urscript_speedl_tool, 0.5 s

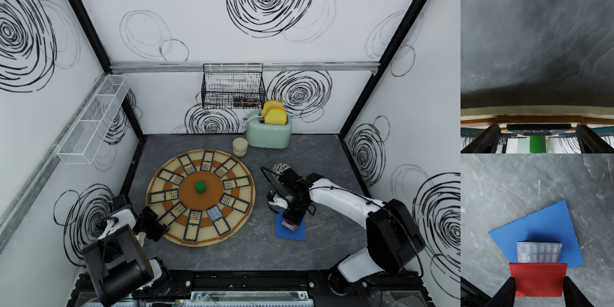R 243 810 345, 0 100 0, 52 0 85, 50. L -284 846 335, 32 88 36, -75 0 67, 75. Camera 885, 0 77 64, 100 0 0

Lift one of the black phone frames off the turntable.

speedl(in_tool([0.022, 0.032, -0.013, 0.00, 0.00, 0.00]), a=5) # right
rq_move(133) # right
speedl(in_tool([0.000, 0.000, 0.000, 0.02, 0.01, 0.01]), a=5) # left
rq_move(137) # left
